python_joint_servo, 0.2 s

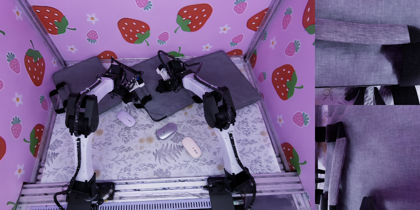R joints 23 138 110 -30 -30 11, 499 -9 45, 22 63 -75, 41 -75 -52, 0. L joints -13 133 100 -44 29 43, 459 118 23, 9 -51 -86, -87 -46 19, 12. Camera -89 5 910, 49 -1 -87, -4 -100 -2
right.servo_j([0.401, 2.415, 1.919, -0.531, -0.517, 0.186])
right.gripper.move(0.000)
left.servo_j([-0.229, 2.315, 1.750, -0.773, 0.498, 0.746])
left.gripper.move(0.012)

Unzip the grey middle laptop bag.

right.servo_j([0.402, 2.437, 1.901, -0.582, -0.491, 0.185])
left.servo_j([-0.177, 2.403, 1.892, -0.752, 0.438, 0.744])
left.gripper.move(0.007)
